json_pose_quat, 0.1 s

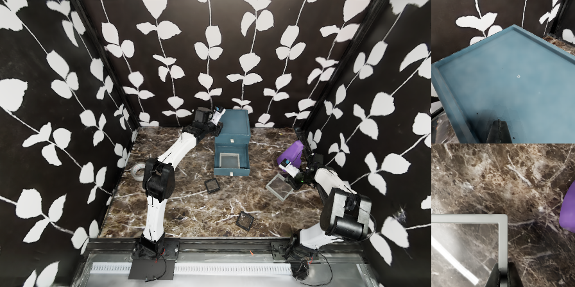R 312 -330 66, 33 32 -89, 68 -73 -1, 8. L 554 19 236, 66 -59 -46, -67 -75 0, 0. Camera -113 52 907, 62 -1 -78, 0 -100 1
{"right": {"position": [0.312, -0.330, 0.066], "rotation": [0.092, -0.905, -0.352, -0.219], "gripper": 0.008}, "left": {"position": [0.554, 0.019, 0.236], "rotation": [0.183, 0.799, -0.306, 0.485], "gripper": 0.000}}

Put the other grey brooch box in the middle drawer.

{"right": {"position": [0.312, -0.325, 0.074], "rotation": [0.101, -0.907, -0.346, -0.220], "gripper": 0.000}, "left": {"position": [0.548, 0.024, 0.209], "rotation": [0.180, 0.823, -0.303, 0.446]}}
